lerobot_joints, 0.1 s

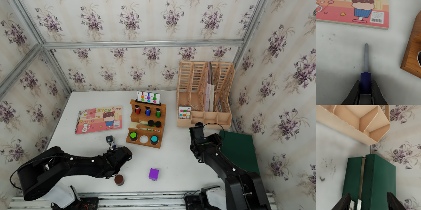R joints 10 71 31 -18 51 -19, 272 -384 105, 48 -70 -52, -1 -60 80, 51. L joints -52 92 29 2 -47 -55, 273 161 25, 78 21 -59, 27 -96 2, 15. Camera -127 -76 873, 65 -1 -76, -2 -100 0
{"right_j1.pos": 10.0, "right_j2.pos": 70.8, "right_j3.pos": 30.6, "right_j4.pos": -18.0, "right_j5.pos": 51.3, "right_j6.pos": -19.3, "right_grip.pos": 58, "left_j1.pos": -51.6, "left_j2.pos": 92.1, "left_j3.pos": 28.5, "left_j4.pos": 2.3, "left_j5.pos": -47.3, "left_j6.pos": -54.5, "left_grip.pos": 17}

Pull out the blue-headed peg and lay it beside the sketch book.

{"right_j1.pos": 10.0, "right_j2.pos": 70.8, "right_j3.pos": 30.6, "right_j4.pos": -18.0, "right_j5.pos": 51.3, "right_j6.pos": -19.3, "right_grip.pos": 58, "left_j1.pos": -51.9, "left_j2.pos": 93.3, "left_j3.pos": 27.0, "left_j4.pos": 3.3, "left_j5.pos": -49.9, "left_j6.pos": -55.5, "left_grip.pos": 0}
